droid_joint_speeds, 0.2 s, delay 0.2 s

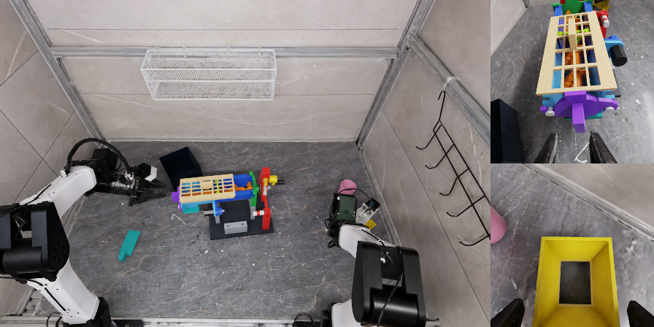R joints -9 84 33 -4 30 37, 303 -436 55, 40 -57 -72, -82 -57 0, 89. L joints 5 102 74 -52 61 86, 363 189 175, 16 -87 -47, -99 -12 -11, 30. Camera -115 -77 873, 65 1 -76, 1 -100 0

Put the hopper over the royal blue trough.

[0.00, 0.00, 0.00, 0.00, 0.00, 0.00, 0.04, -0.01, 0.00, 0.01, -0.01, -0.01, 0.02, 0.68]
